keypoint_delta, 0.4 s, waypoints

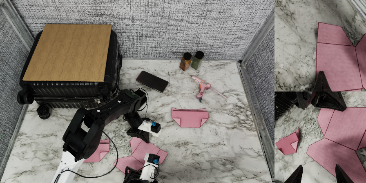R -23 795 139, -33 67 67, 82 55 -14, 57. L 31 847 276, 47 70 -54, -55 -25 -80, 0. Camera 862, -1 85 53, 100 1 0

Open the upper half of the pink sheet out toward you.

R561499512555507527537491508 L501484499498503502498503502
